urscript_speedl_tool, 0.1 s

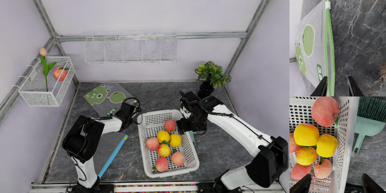R 210 711 371, -9 99 9, 97 7 22, 85. L -142 829 538, -19 70 69, 46 68 -57, 30. Camera 875, 0 77 64, 100 1 0

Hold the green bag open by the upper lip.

speedl(in_tool([-0.040, -0.223, 0.018, -0.19, -0.18, -0.42]), a=5) # right
rq_move(13) # right
speedl(in_tool([-0.003, -0.002, 0.079, 0.01, 0.01, -0.04]), a=5) # left
rq_move(171) # left
